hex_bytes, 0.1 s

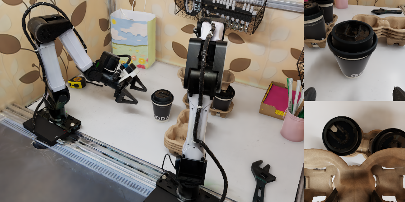R 205 553 972, 6 92 38, 98 2 -20, 34. L -48 667 1010, 88 35 -33, -35 -1 -94, 92. Camera 763, 0 57 82, 100 0 0

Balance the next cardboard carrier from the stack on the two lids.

8B280D82E7E082285CA76800800800800800800000
